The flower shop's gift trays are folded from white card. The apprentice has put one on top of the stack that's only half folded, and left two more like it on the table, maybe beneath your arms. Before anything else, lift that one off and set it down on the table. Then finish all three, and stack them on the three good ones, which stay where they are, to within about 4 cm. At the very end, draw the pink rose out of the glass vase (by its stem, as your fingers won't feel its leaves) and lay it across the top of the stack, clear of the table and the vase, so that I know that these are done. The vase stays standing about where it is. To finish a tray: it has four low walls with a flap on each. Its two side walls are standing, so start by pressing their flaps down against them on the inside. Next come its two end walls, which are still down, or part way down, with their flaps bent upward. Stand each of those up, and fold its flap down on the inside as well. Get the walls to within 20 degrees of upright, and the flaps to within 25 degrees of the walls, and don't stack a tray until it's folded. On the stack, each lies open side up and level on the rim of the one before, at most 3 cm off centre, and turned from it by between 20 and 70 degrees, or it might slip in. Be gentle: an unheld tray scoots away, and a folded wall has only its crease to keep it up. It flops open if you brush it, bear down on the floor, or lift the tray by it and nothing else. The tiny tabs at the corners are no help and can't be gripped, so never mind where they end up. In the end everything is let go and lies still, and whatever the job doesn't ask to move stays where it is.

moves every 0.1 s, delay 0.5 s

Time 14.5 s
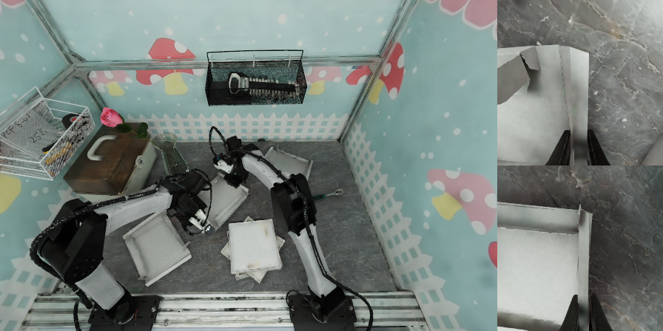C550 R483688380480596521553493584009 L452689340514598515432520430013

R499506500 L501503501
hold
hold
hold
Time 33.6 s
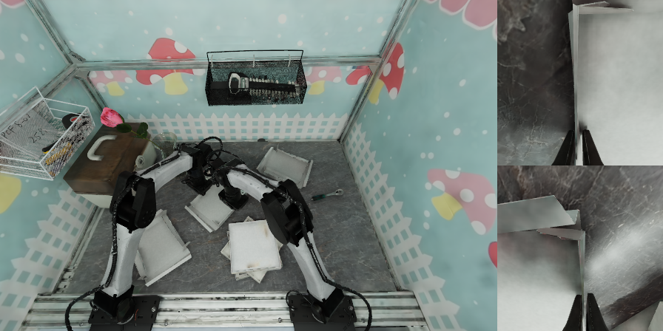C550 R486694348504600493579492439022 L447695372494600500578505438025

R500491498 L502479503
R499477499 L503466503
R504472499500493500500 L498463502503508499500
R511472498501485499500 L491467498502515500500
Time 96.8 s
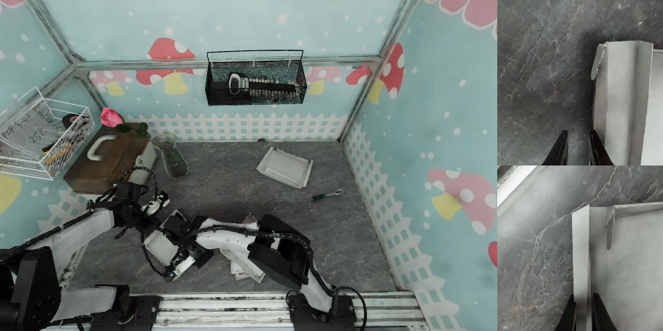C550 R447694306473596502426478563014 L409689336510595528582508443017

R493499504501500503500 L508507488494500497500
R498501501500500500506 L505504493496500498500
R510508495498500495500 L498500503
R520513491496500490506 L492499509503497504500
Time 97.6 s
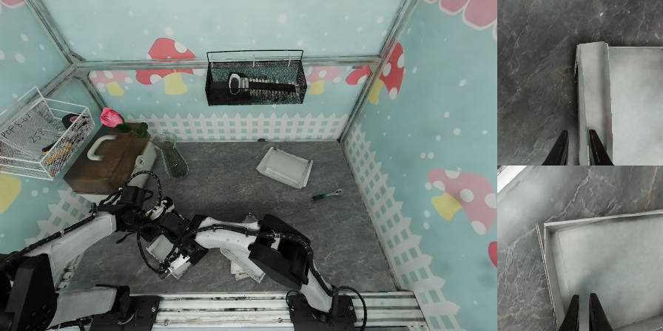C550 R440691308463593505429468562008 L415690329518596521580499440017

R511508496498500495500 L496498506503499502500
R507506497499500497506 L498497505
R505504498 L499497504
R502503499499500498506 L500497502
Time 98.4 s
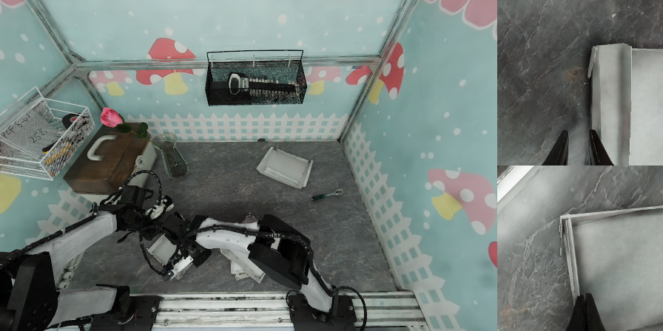C550 R446694306471596502426476563000 L413690331513596524581503441017

R495497502 L501498501
R496497502
R497498501
hold
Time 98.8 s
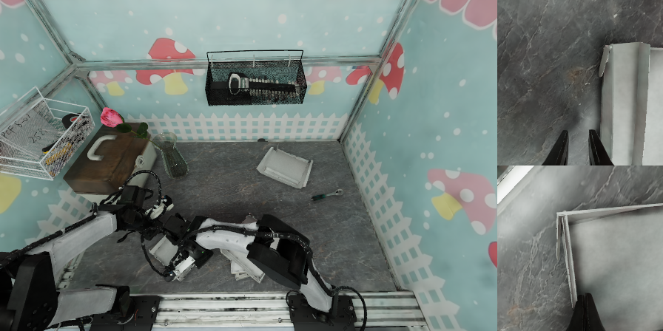C550 R447695306472596502426478563000 L413690331513596524581503441017

hold
hold
hold
hold
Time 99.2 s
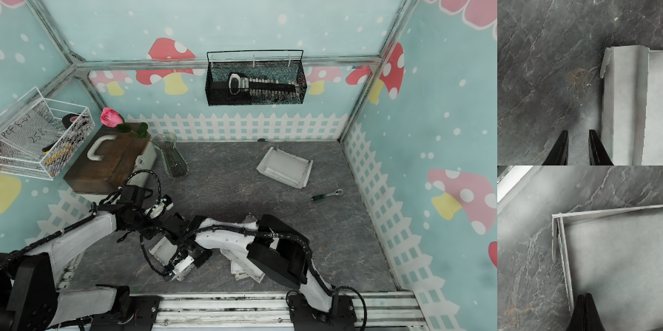C550 R446694306472596502426477563000 L413689332513596525581504442017

L498500501
L496500503
L494500504
L494501504
L496503501
L499505499497502500500
L500506497497503500500
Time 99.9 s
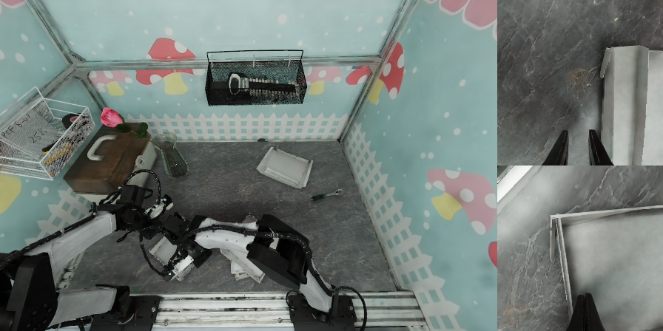C550 R446694306471596502426477563000 L413689332513596525581504442017

L501506497497502500500
L501506496497502500500
L501506496497502500500
L501505497498502500500
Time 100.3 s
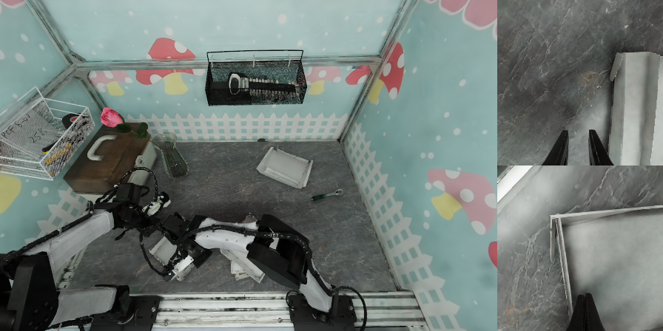C550 R446694306471596502426477563000 L411688334513595527582505443017

L501503498
hold
hold
hold
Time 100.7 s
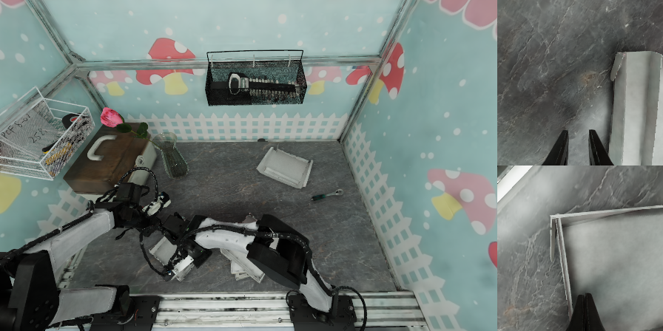C550 R446694306471596502426477563000 L411689334513596526582504442017

L500505499
L500508498
L500511498
L500513498
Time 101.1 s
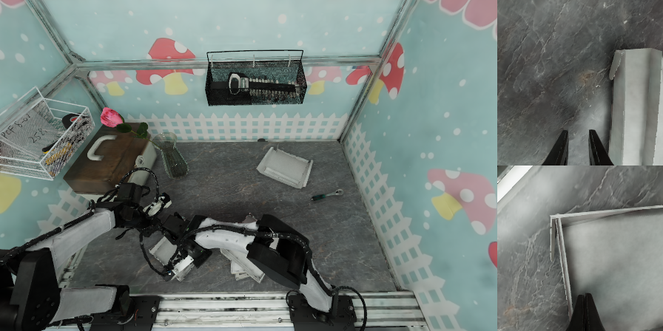C550 R446694306471596502426477563000 L411689334513596525581504441017

L500513499
L500512500
L500509501
L500507500
L500505500
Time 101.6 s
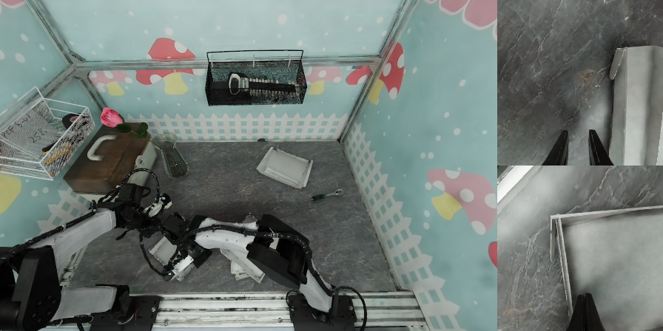C550 R446694306471596502426477563000 L411691333513596524581503441017

L500504499
L499503500500500500495
L498503500500500500495
L498503500500500500493
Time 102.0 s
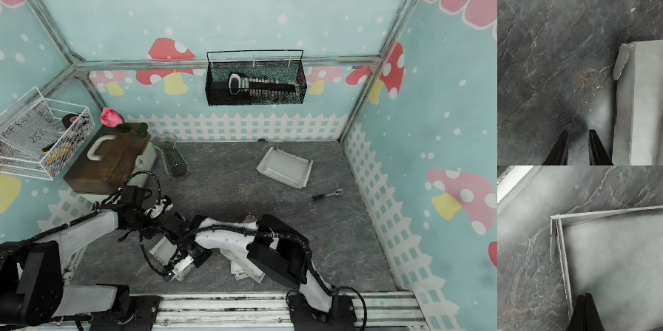C550 R446694306471596502426477563000 L411694333513596524581503441017

L498501500500499500494
L499501500500499500495
L499501500500499500495
hold
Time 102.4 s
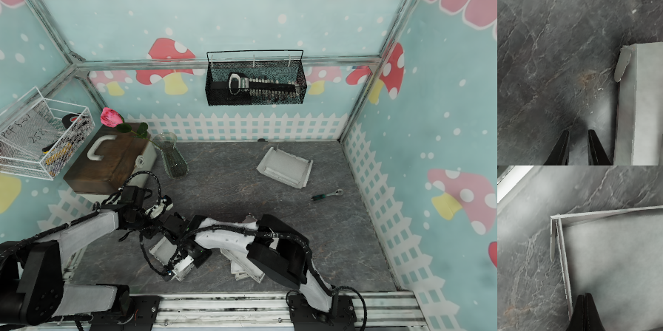C550 R446694306471596502426477563000 L411694334514596524581503441013

hold
hold
hold
L500498500
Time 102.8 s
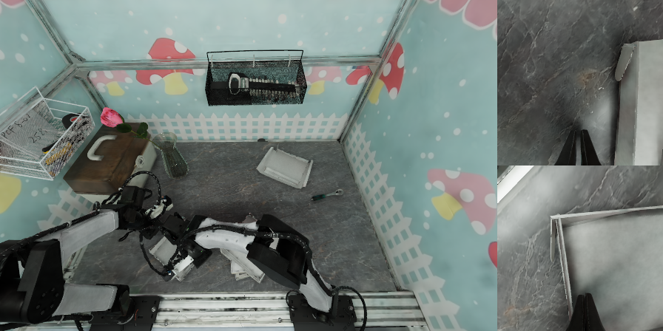C550 R446694306471596502426477563000 L411694333514596524581503441000

L500495499
R497495502498500497500 L500496499
R494491504495500495500 L500496500
R492488506493500492500 L500495501
R497489506491500490500 L500495501
R503494503491500488500 L500495501
R508498500491500487500 L500495501
R512501495492500489527 L500495501
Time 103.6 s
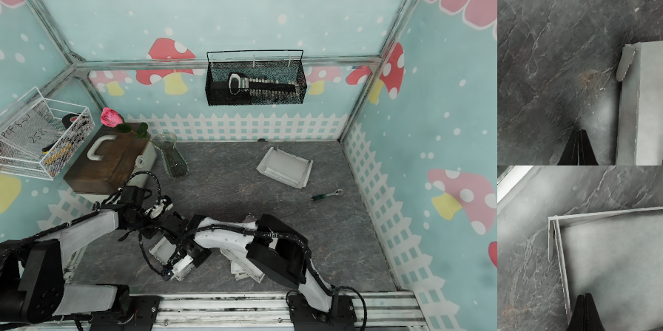C550 R443693307472596501426477563000 L411694334514596524581504441000

R514502493494500491527 L500495502
R515502493496500493517 L499496502
R511502495497500495500 L500497502
R508501497498500497500 L500498502
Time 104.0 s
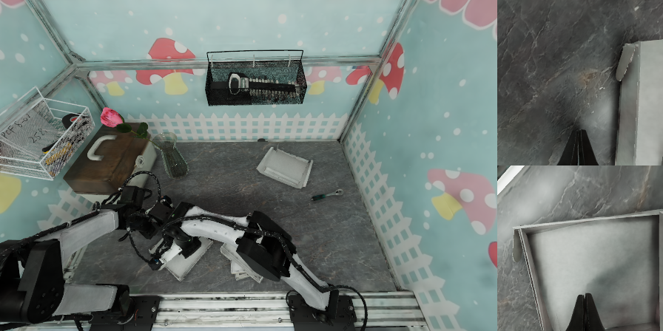C550 R437689311477597495425485565005 L411694333514596524581503441000

R506501498
R505494498
R504487498
R505481497500499499500
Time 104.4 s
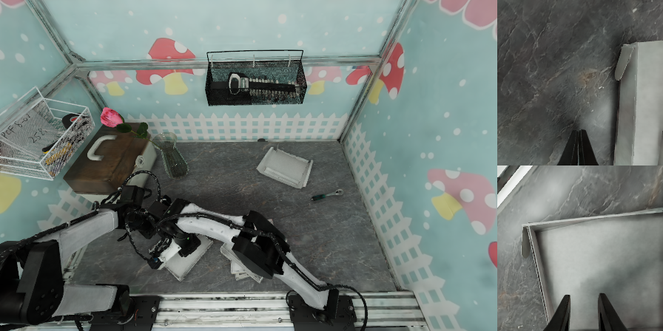C550 R439690310481598492425491565026 L411693334514596524581503441000

R507478495500498500500
R514482490500496500500
R519483486500495501500
R519486485501495502495
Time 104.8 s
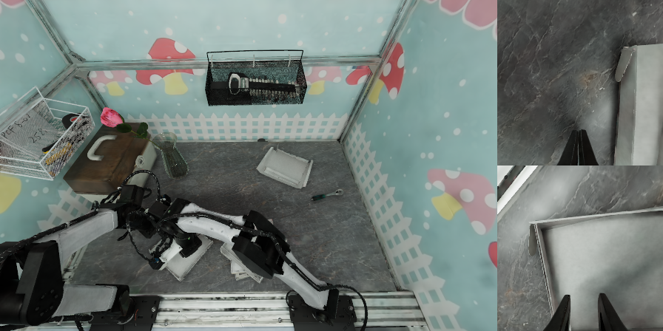C550 R441688310483598491424493565026 L411693334514596525581504441000

R513488488502496504495
R503495493502497505492
R498501495502497505494
R495504498502498505500
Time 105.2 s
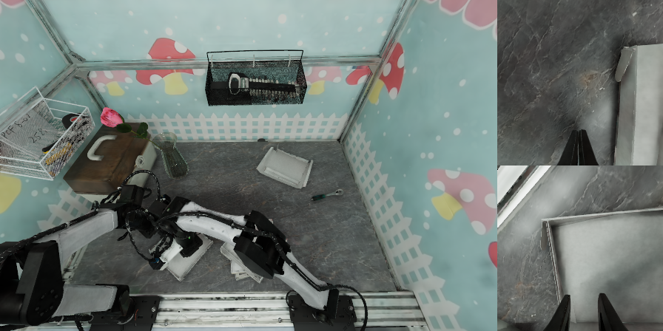C550 R445688308487599489423497564026 L411693334514596525581504441000

R494505499502498504500
R491503501502499504500
R489502503502499503500
R487502505
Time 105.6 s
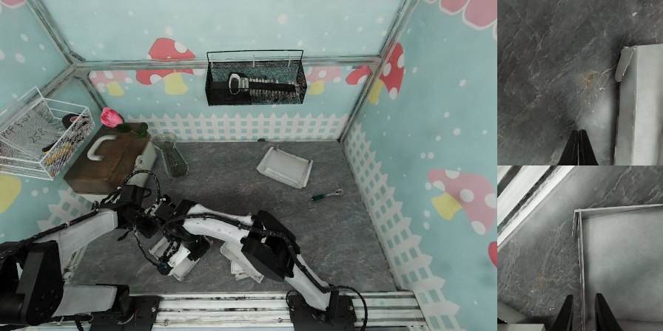C550 R449688305487599488421497562017 L411693334514596525581504441000

R486502507
R487500507
R490499507
R491499506
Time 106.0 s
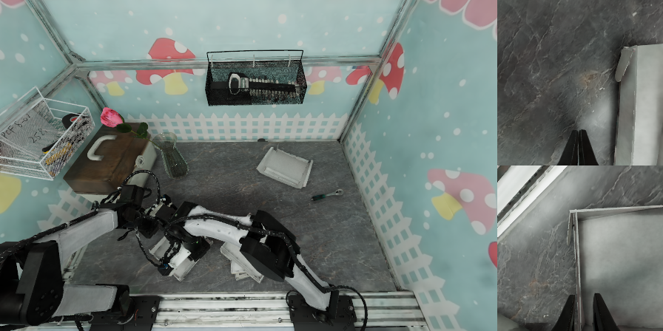C550 R448690306485598489421495561017 L411693334514596525581504441000

R493500505
R497501504
R498501504
R498501505
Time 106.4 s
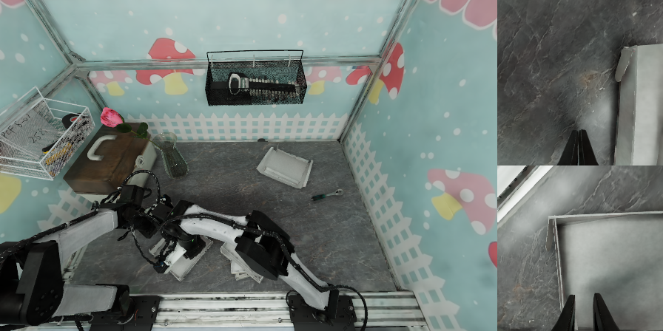C550 R442690308483598490421492561017 L411693334514596525581504441000

R498501504
R500503502
R501505501
R501504501
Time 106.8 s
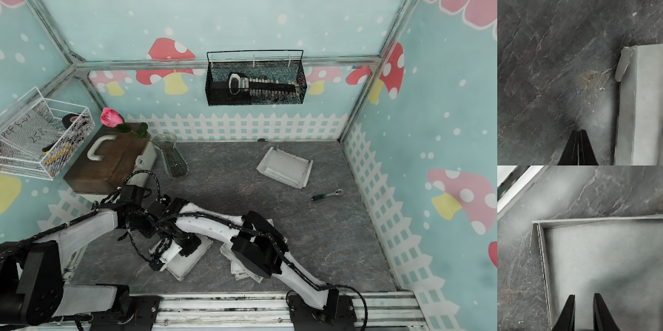C550 R440690310483598490421493560017 L411693334514596525581504441000

R501504501
R500502501
hold
hold
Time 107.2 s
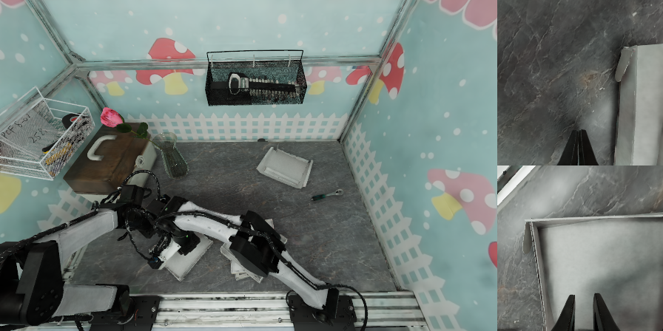C550 R439690311483598490421493560017 L411693334514596525581504441000

hold
R500504501
R499507502
R499510502
R499512502
R500513501
R501513500
R502512500
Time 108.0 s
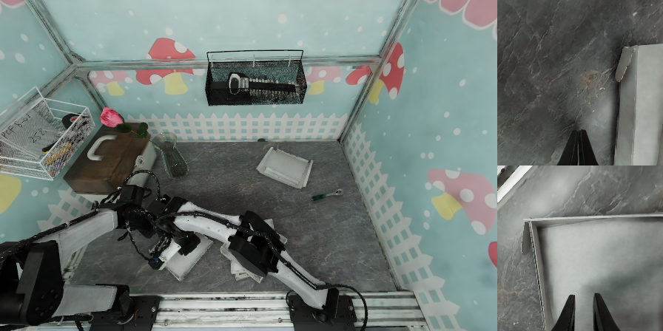C550 R439691311484598490420494560017 L411693334513596525581504441000

R501510500
R501508500
R502507500
R503506499500500500495
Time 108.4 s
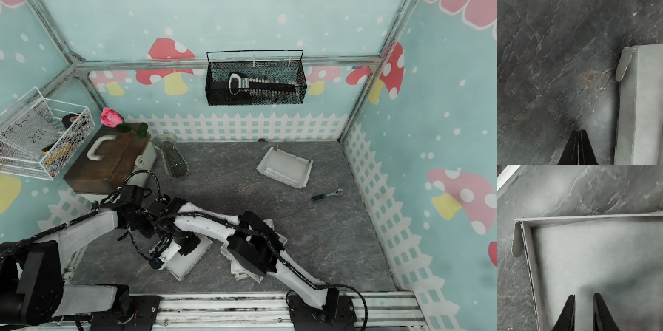C550 R438693311484598490420493560017 L411693334513596525581504441000

R504505498500500499495
R504504498500500499493
R501499499500500501494
R500499500500500501495
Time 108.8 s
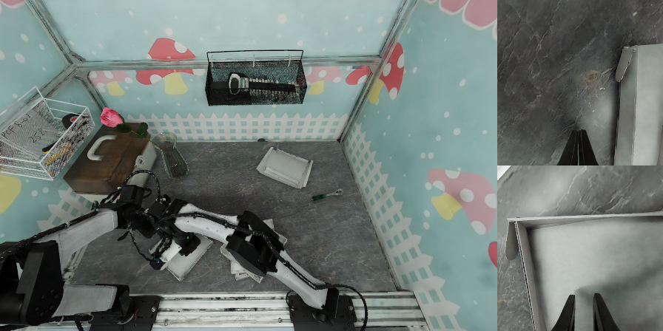C550 R438694311483598490421493560017 L411693334513596525581504441000

R500498500500500501495
R500497500
R500497500
R500497499
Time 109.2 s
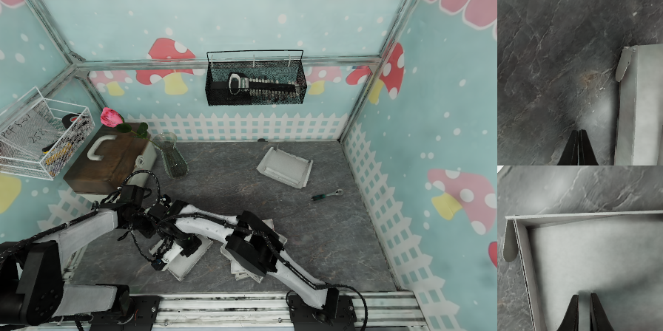C550 R439696311485598490420494560006 L411693334513596525581504441000

R499496500
R498492500
R499489500
R499489500
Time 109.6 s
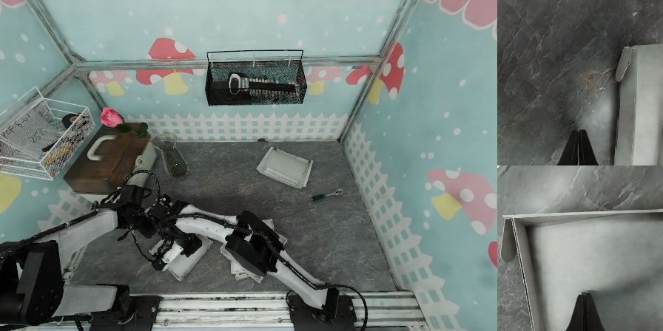C550 R440697311485598489420494560000 L411693334513596525581504441000

R499489500
R499489500
R499489500
R498490501
R497490501
R497493501
R499497500
hold
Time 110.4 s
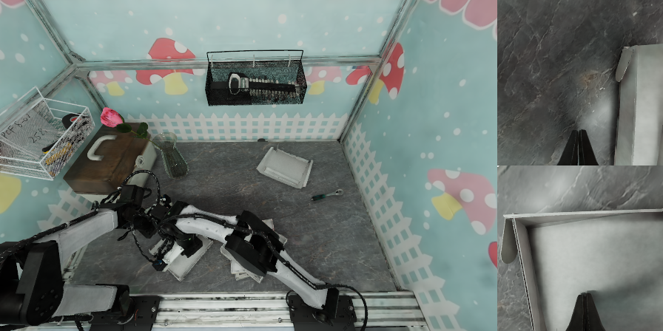C550 R440697310485598489420495560000 L411693334513596525581504441000

hold
R500502500
R500502500
hold
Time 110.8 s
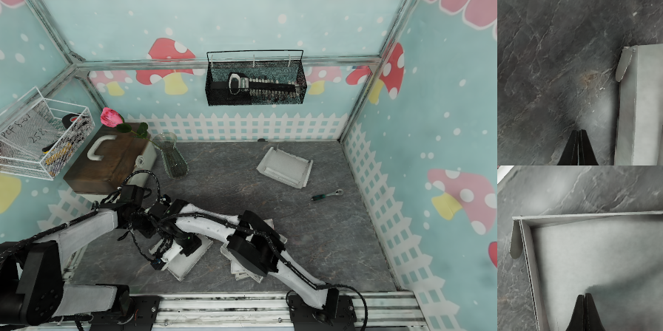C550 R439694311484598490421493560000 L411693334513596525581504441000

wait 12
R500493500500500499507 L500491499500500500507
R500484500500500499507 L500482499500500500507
R501477500500500499509 L500475500501500500510
R504478499500500498507 L500470501501500500506
R517484496503499494511 L505476491497500502510
R525488494506499492508 L509483482492499505508
R529490495508499491505 L512490476490498506505
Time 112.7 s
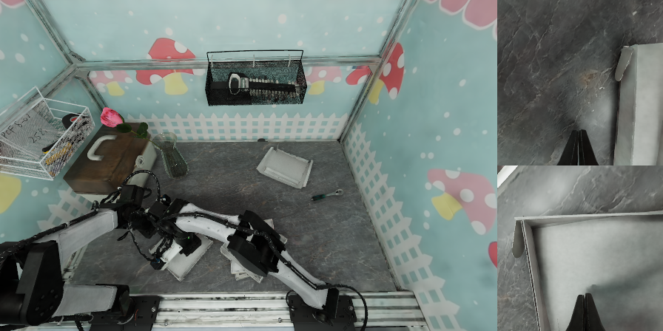C550 R438691311482598490421492560003 L411692334513596523581503441003

R523490496508499493500 L508493480492498505500
R518492497508499494500 L504495484493496505500
R517496498508499494500 L503495487494496505500
R518498498507500494500 L505495489495497504500
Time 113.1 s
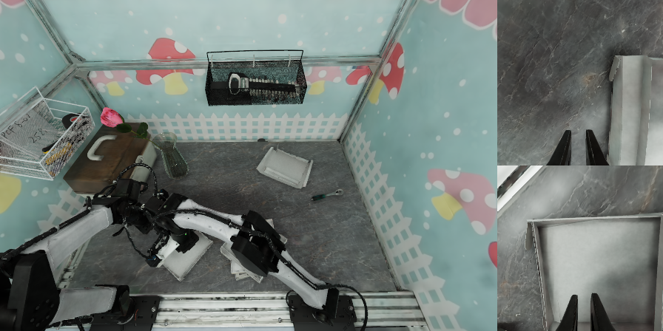C550 R440687311484598491421493560015 L412684334512596524581504441016

R516498499507500495500 L504497489495498504500
R514496500507500496500 L503498489495497504500
R513496500507500497500 L503498490496498503500
R512496500507500497500 L504498491496498503500
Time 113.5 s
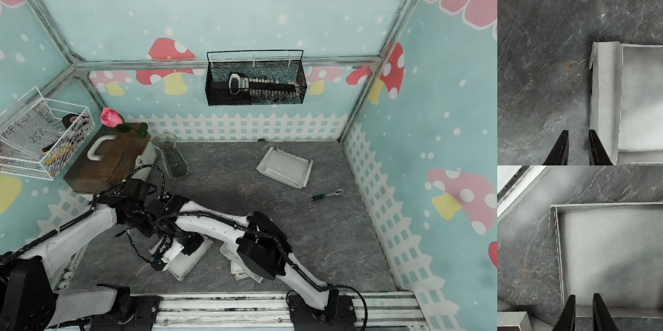C550 R445684310490599497419494558016 L415683329507599516581504441017

R510496500506500498500 L502499493496498503500
R506497500505501499500 L501498495497498502500
R504497501504501499500 L500499497
R503497501504501499500 L499500498
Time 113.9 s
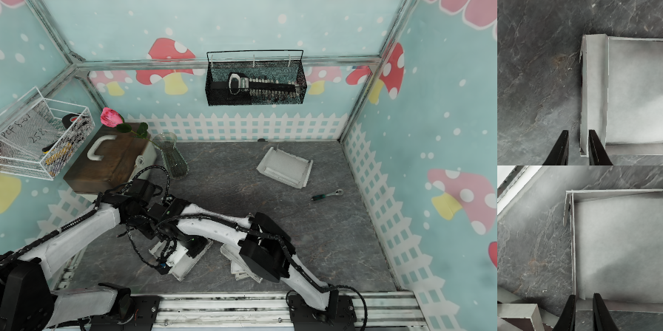C550 R450685309495600500418495557016 L417682326504599512581504441017

R502497500503501499500
R502497500503501500500
R502497499
R502498500
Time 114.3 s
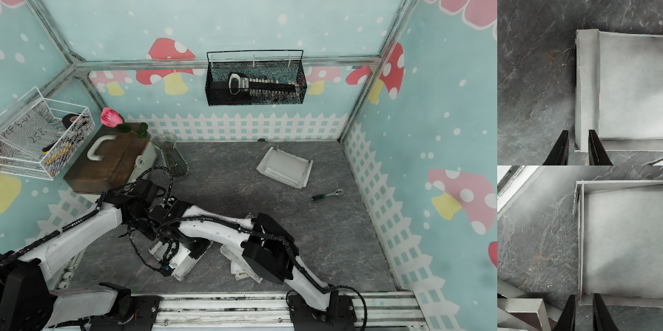C550 R452684309496600503418495557016 L417682324502600510582504442017

hold
hold
hold
hold
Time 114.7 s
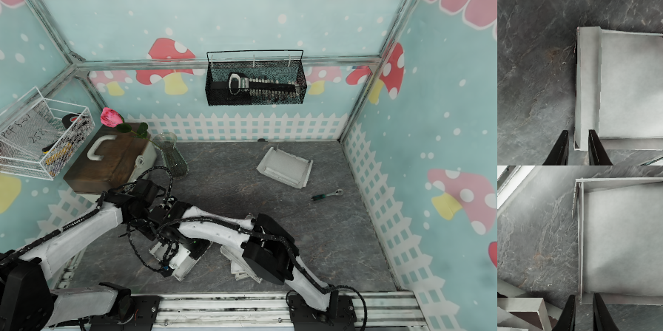C550 R452684309497600505418495557016 L417682324501600509582504443017

hold
hold
R500506499 L500506499
R499510499 L499510498
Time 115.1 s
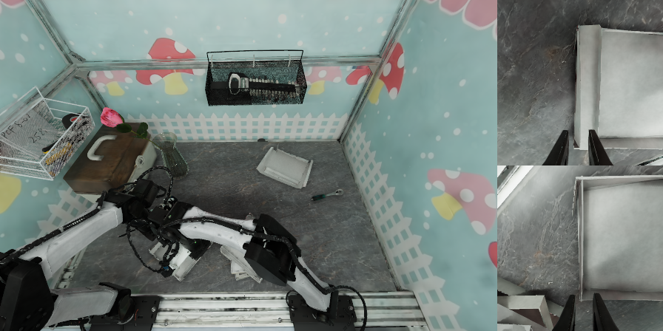C550 R452683309496600506419494558016 L417682324501600508582504443017

R499510498 L499511498
R498510499 L499514497
R498510499 L499514498
R498511500 L499514499
R498511500 L499514499
R498511500 L499513499
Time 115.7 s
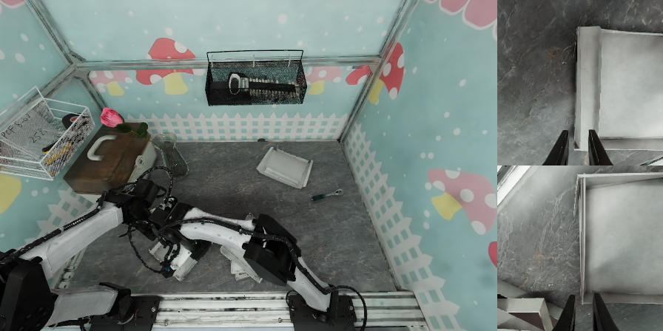C550 R452685309497600506418494558016 L417683324501600508582504443017

R499511500 L499512498
R499511499 L499511499
R499509499 L499509498
R500508499 L499507498
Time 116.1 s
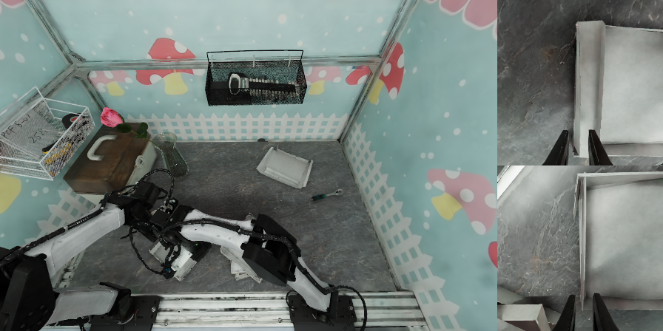C550 R452687309496600506418493557016 L417686324501600508582504443017

R500507499 L499506497
R500507499 L499506497
R500507499 L499506497
R501507499 L499505497
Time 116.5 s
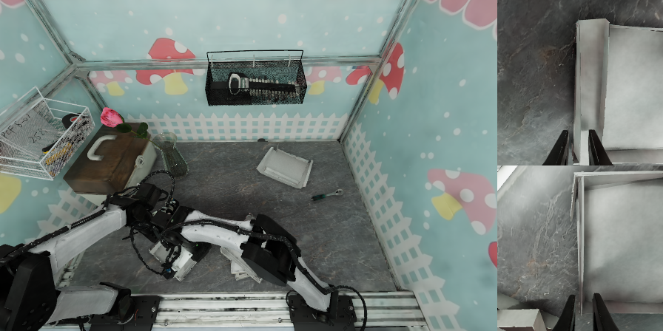C550 R452688309495600507419493557016 L417687324501600508582504443017

R501507499 L499502499
R501506499
R501506499
R501506499
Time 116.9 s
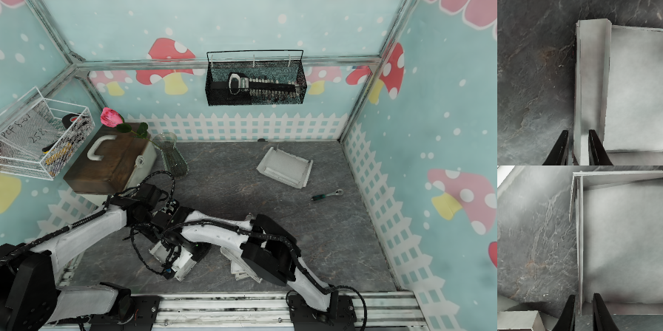C550 R452689309495600507419492557016 L417688324501600508582504443017

R501505499
R500502499
hold
hold
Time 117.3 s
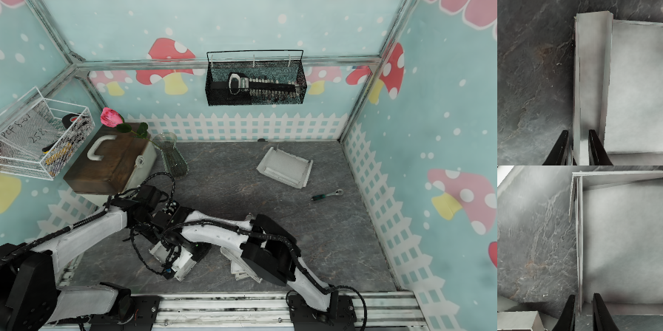C550 R452689309495600507419492557016 L417689323501600508582504443017

hold
R499504500
R499509500
R499512500
